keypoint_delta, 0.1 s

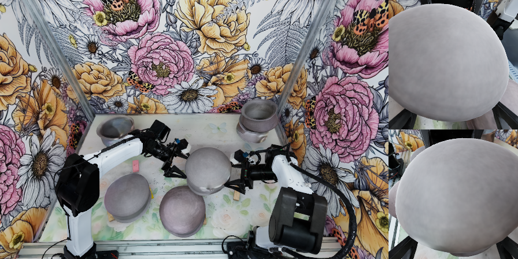R 141 690 373, -87 47 18, 26 10 96, 93. L -27 690 407, 84 47 -28, -23 -16 -96, 93. Camera 862, 0 75 66, 100 0 0

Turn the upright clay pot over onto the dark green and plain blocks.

R523497493504517515511496514 L571485498479529497508489491
